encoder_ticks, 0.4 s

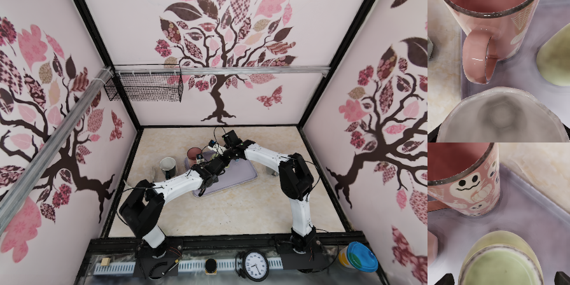R joints 35 119 93 -30 -14 -20, 405 33 85, 29 51 -81, 86 -50 -1, 93. L joints -45 93 61 -39 -29 -53, 301 122 87, 55 16 -82, 23 -97 -3, 93. Camera -138 75 877, 64 -2 -76, -3 -100 0
2447,3405,3101,1708,1885,1816,93,1535,3104,2737,1604,1714,1445,93

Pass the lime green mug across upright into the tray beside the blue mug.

2452,3435,3054,1795,1889,1826,93,1539,3108,2741,1597,1731,1446,94
